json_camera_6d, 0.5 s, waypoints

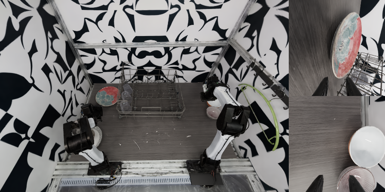R 477 24 949, 23 31 92, 97 -10 -21, 35. L -343 95 965, 6 -32 95, 3 -95 -32, 25. Camera 888, 0 -63 -78
{"right": {"position": [0.477, 0.024, 0.949], "rotation": [-0.031, -0.945, 0.325, 0.973, -0.102, -0.205], "gripper": 0.035}, "left": {"position": [-0.343, 0.095, 0.965], "rotation": [-0.998, -0.050, 0.047, 0.032, -0.947, -0.321], "gripper": 0.025}}

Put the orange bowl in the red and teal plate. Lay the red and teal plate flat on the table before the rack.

{"right": {"position": [0.509, 0.008, 0.965], "rotation": [0.092, -0.951, 0.295, 0.945, -0.010, -0.326], "gripper": 0.036}, "left": {"position": [-0.343, 0.095, 0.964], "rotation": [-0.998, -0.052, 0.047, 0.034, -0.946, -0.324], "gripper": 0.024}}
